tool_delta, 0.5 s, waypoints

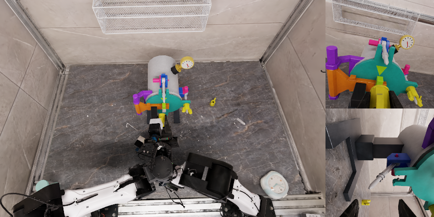R 6 760 282, 10 0 99, 0 -100 0, 51. L -1 570 248, -1 0 100, 98 -21 1, 21. Camera 838, 0 89 45, 100 0 0

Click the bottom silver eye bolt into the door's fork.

R500500500500500502501 L501493493500501498490
